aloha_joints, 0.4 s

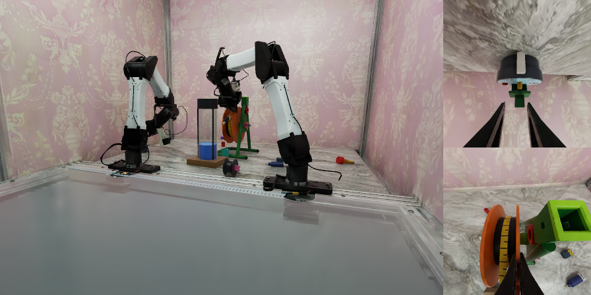R joints 54 113 109 -60 40 51, 359 8 218, 71 -11 -69, -11 -99 4, 5. L joints 7 101 62 -49 -47 93, 286 463 83, -6 73 -68, -100 -10 -1, 34. Camera -796 -343 273, 92 33 -19, 34 -94 0
[0.130, 1.756, 1.090, -0.858, -0.819, 1.619, 0.36, 0.944, 1.977, 1.902, -1.041, 0.696, 0.884, 0.05]

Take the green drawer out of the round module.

[0.149, 1.751, 1.032, -0.780, -0.839, 1.648, 0.36, 0.944, 1.977, 1.906, -1.047, 0.706, 0.885, 0.00]
